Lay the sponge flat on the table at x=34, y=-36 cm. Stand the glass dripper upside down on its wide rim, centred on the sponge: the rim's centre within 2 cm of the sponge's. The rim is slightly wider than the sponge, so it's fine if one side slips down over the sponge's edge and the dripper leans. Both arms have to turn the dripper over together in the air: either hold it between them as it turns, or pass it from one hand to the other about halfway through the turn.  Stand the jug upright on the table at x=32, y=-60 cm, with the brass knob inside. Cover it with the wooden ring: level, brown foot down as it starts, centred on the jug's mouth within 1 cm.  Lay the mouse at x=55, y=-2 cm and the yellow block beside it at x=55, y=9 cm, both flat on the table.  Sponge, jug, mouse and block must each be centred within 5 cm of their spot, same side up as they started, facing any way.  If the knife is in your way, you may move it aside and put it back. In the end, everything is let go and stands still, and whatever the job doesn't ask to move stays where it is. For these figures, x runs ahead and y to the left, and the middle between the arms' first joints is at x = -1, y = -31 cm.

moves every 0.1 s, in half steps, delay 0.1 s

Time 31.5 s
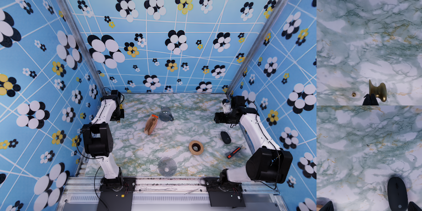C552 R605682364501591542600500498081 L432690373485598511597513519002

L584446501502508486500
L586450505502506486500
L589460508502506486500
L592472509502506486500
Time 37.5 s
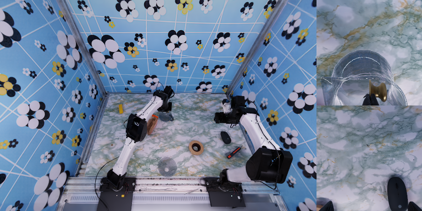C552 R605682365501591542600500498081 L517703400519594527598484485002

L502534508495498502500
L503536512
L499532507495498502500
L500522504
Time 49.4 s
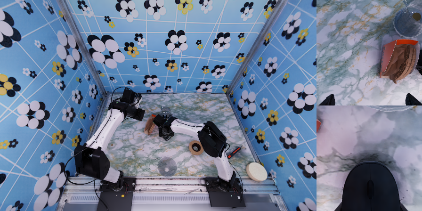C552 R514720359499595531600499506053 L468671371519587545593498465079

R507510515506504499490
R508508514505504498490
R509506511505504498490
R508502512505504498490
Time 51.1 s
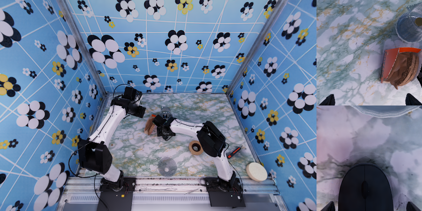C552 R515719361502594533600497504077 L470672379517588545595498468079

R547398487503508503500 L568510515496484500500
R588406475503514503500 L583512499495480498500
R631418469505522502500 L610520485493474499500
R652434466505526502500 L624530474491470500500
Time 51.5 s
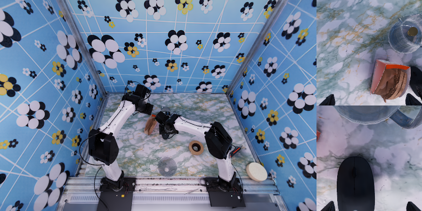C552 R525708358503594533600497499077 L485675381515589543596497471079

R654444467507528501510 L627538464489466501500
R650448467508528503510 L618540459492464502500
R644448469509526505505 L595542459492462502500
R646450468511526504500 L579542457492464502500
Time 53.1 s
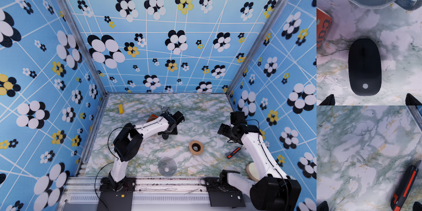C552 R613688339526591533584496446092 L516706357500595530600499504079

R491492495502490505500 L494482496506496499500
R490492498504492505500 L494482496506496499500
R488490499505494506500 L494484496
R488490499505496506500 L494486496
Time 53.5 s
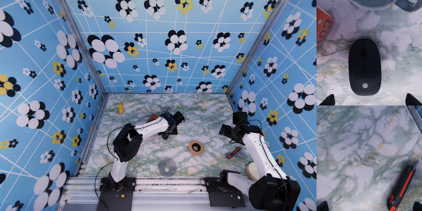C552 R614689339525591533585495448092 L516705357500595532600498505079

R488490499505496506500 L494492496
R488490499505496506500 L495498498
R491492500504496505500
R493494499
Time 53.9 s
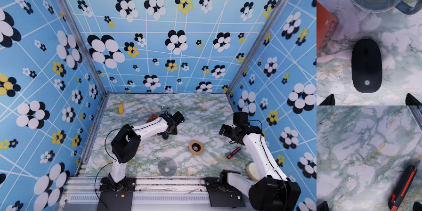C552 R613688339523591535586498449092 L515703356499594533600498506079

R496498500
hold
hold
hold
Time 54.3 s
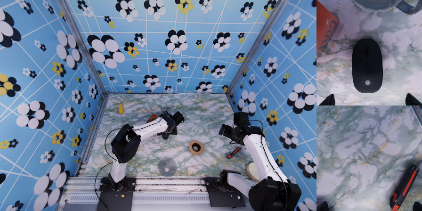C552 R612688339522591535586499449092 L515703356499594533600498506079

hold
L497536521
L491574544498502501500
L491592544
L492602539496504502500
L498584521496506502500
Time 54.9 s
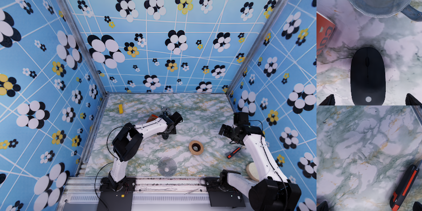C552 R612688339522591535586499449092 L513712361499594534600499507079

L508558512497506499500
L509540511497506499500
L507538506496504500500
L501538502494504501500
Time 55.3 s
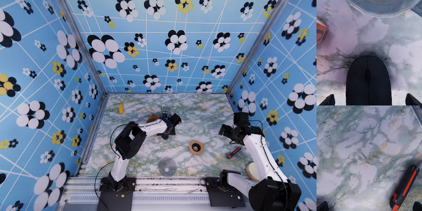C552 R612688339522591535586499449092 L514716362501593536600497506079

L497536499493504503500
L497534497493504503500
L497532499493504503500
L497532497493504503500
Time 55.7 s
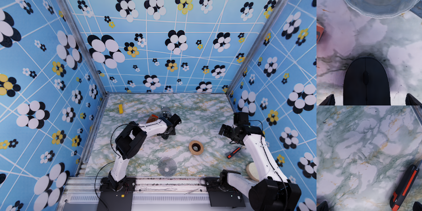C552 R612688339522591535586499449092 L514717363501593536600496506079

L497532497491504504500
L497528497493502503500
L497516499
hold
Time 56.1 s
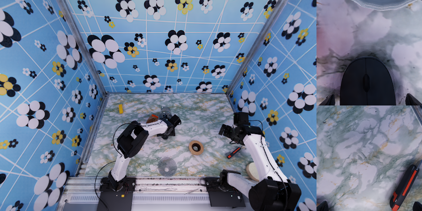C552 R612688339522591535586499449092 L514721362500594533600499505079

hold
hold
hold
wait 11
L501498502500500500460
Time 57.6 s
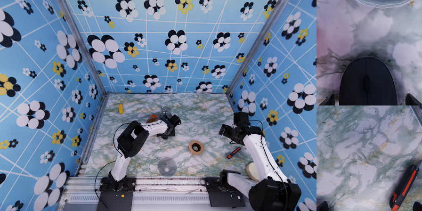C552 R612688339522591535586499449092 L514721362500594533600499504079

L501498502500500500460
L501498502500500500479
L500498500500500500488
L500498500500500500488
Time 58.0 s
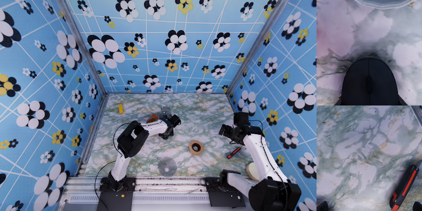C552 R612687339522591535586499449092 L514721362500594533600498505052

L500498500500500500488
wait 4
L501462502
L500426504502500499490
L504384518508500494490
L500356529513500490490
L500336538517500488490
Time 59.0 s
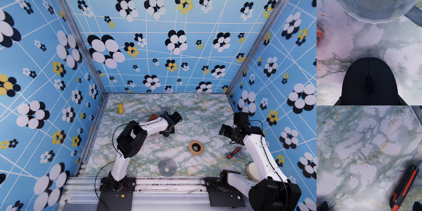C552 R612687339522591535586499449092 L516710365502594535600496505052

L499332542518502487490
L493344538517504490490
L487356534515504493490
L474372538514504496490
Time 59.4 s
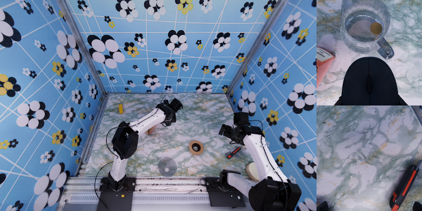C552 R612687339522591535586499449092 L517685375509589545599487505052

L468380545512504497490
L452408553509504500490
L443430559507504501490
L430468567503506507490
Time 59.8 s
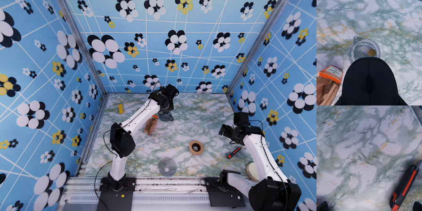C552 R612687339522591535586499449092 L510664385513583554598481505052

L422492575500506509490
L415506583499508512490
L410508587501508511490
L410518583500510509490
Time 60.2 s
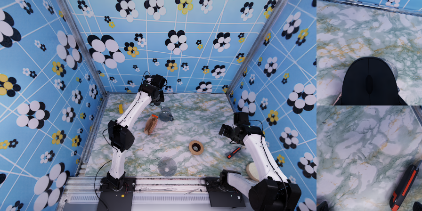C552 R612687339522591535586499449092 L494662399508584554599486508052

L412528578500510509490
L417544569497512508490
L424554565494512507490
L432570558494512505490
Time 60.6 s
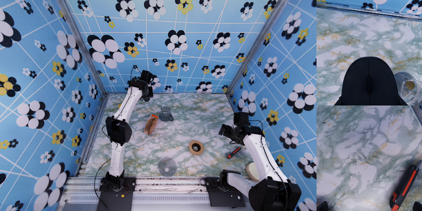C552 R612687339522591535586499449092 L477669410503586551599491509052

L435580554495512504490
L439598544493512503490
L441614540491510504490
L442630537488510503490
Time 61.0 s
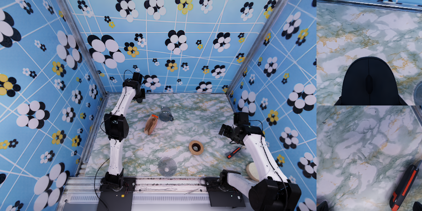C552 R612687339522591535586499449092 L463683415501590544600495508052

L442638536488510503490
L441636534488508503490
L441632534490508502490
L458614528494508501490
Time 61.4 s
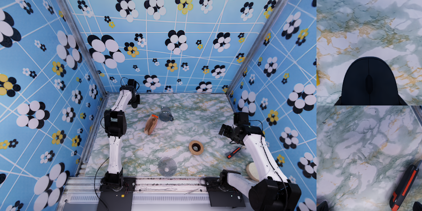C552 R612687339522591535586499449092 L451704418499594534600498508052

L475600522496508500490
L494572516502508499490
L507554515504508498490
L509540511505506498490
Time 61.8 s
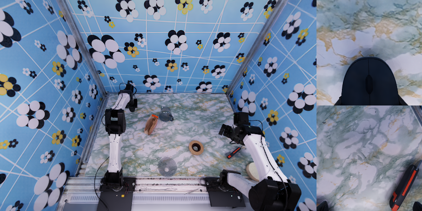C552 R612687339522591535586499449092 L447717419498595531600500507052

L510532513505504498490
L509528509
L510522507
L508520503
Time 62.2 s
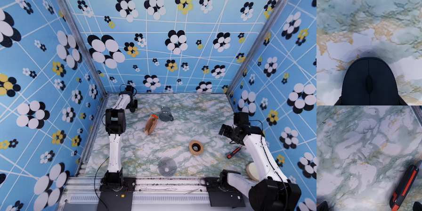C552 R612687339522591535586499449092 L447718421499594533600499506052

L510522502
L509522500499504498526
L509520500499504498526
L509518500499504498518
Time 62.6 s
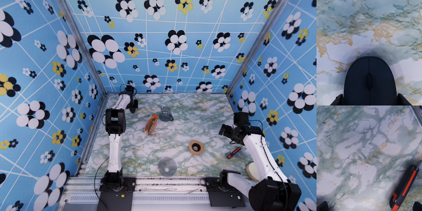C552 R612687339522591535586499449092 L447719421499594534600499506077

L507516497
L505512498
L504506498
hold
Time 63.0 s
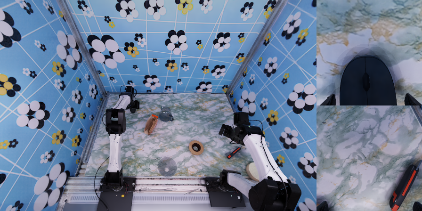C552 R612687339522591535586499449092 L448721421500595533600498505077

hold
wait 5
R531520462503508497500 L500470500500500500496
R560538424505514496500 L500444500500500500495
R580558391504520494500 L500418496
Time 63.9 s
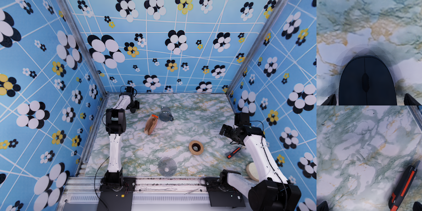C552 R617688335526590536583499444092 L448719421500595533600498505073

R575566384502514495500 L501404488500502500500
R560562404503506497500 L502412455500508500500
R552560417501500497500 L501410429500516500500
R544554429504496498500 L502402403504524500494
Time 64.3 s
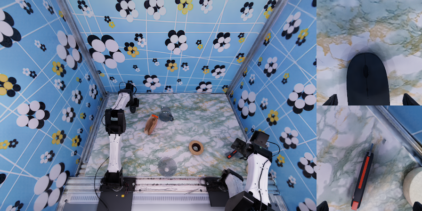C552 R631697314536587532571497429092 L448713416501596529600499502073

R544554434504494498500 L503390402513530499494
R543554436506492499500 L502390394516534497489
R545552440508490498500 L498396391518536496492
R541550450508488498500 L496404385518538496488
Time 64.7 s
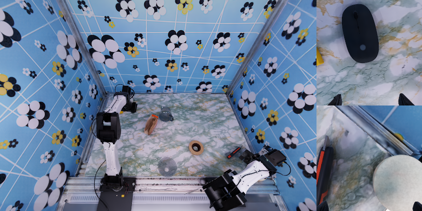C552 R641703298542586528562496422092 L449700396507595529599497486060

R539546460510486498500 L497410383518540496492
R528534479511484495500 L500414379516542497488
R521526488511484495500 L502418376514542498492
R508520503509484496500 L503422367512542497489
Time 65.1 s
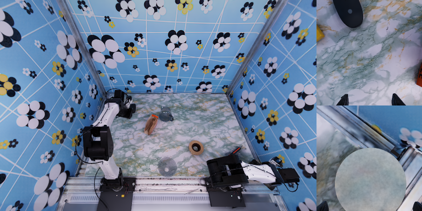C552 R648709289542587528560497420092 L448688377514593534595498468044

R501516511510486498500 L503428358507544497493
R493516514509488500500 L503440367503540497488
R487518515509492505500 L506452378501536497492
R482518515510492507500 L509470404497528497500
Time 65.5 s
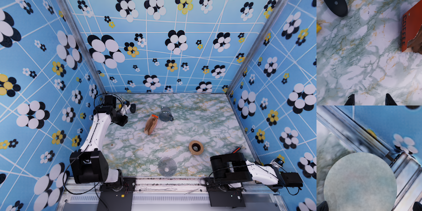C552 R651709289544585530563494423092 L447677359520591537587501451030

R481520515510494507500 L510482421495522498500
R481520515509494509500 L508490446494516496500
R481520515509494509500 L507494457496510495500
R483514512508496507500 L506496469498506495500
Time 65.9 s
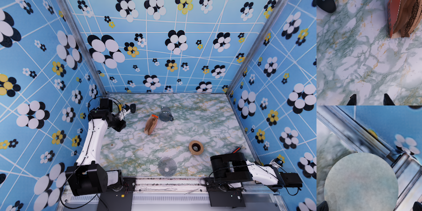C552 R650710289543585532564496423092 L448675351523591534582500443030

R487508510506496504500 L506494475498504496500
R492504506 L506494480
R496502502 L505494482
L504494485
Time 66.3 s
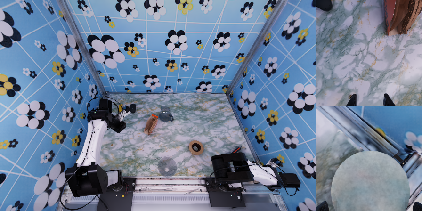C552 R648711291541584535566499425092 L448675350523591533582500442030

L504494485
L504494485
L502498490
L502500495
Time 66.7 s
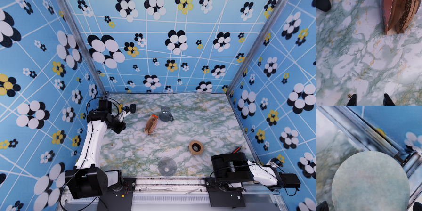C552 R648711291541584535566500425092 L448674348525591533581499442030

hold
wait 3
R497506499498502501500
R497510497
R497514499
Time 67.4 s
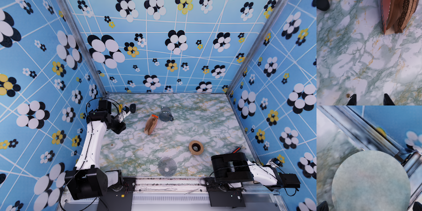C552 R647712291540585535566500425092 L448674348525591533581499442030

R504512498
R508512498
R512512497
R512514497
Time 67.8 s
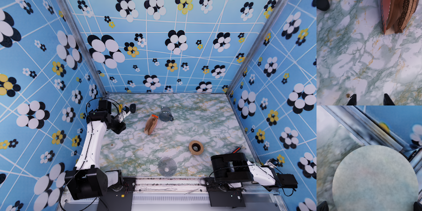C552 R647714291540585535566500425092 L448674348525591533581499442030

R513514499
R513514499
R508518498
R504520500
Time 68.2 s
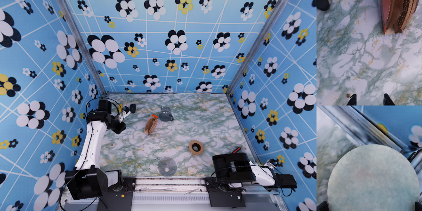C552 R648715291542584535566499425092 L448674348525591533581499442030

R503522501
R498520501499504507500
R496518500499504507500
R496514500499504507500
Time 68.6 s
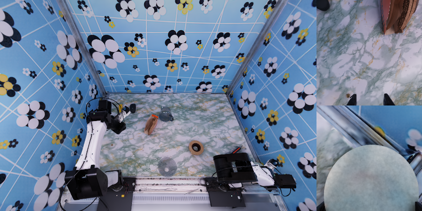C552 R650716291544583535565497424092 L448674348525591533581499442030

R493514499499502507500
R491514500497502508500
R491514500497502508500
R493512499499502507500
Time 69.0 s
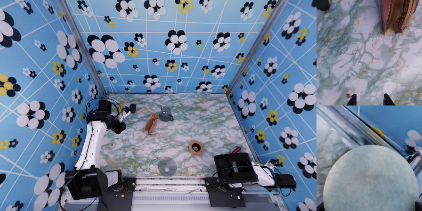C552 R650716291544583535565497424092 L448674348525591533581499442030

R491512500499502507500
R490512498499502507500
R488512499499502507500
R488512499499502507500
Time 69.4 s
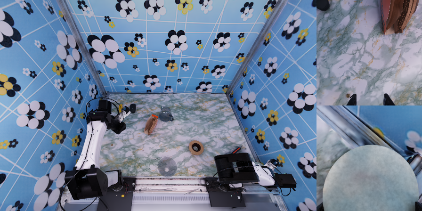C552 R650716291544583535565497424092 L448674348525591533581499442030

R488496499499502507500
R490478498499502507500
R493474499500502509500
R497472499499502507500
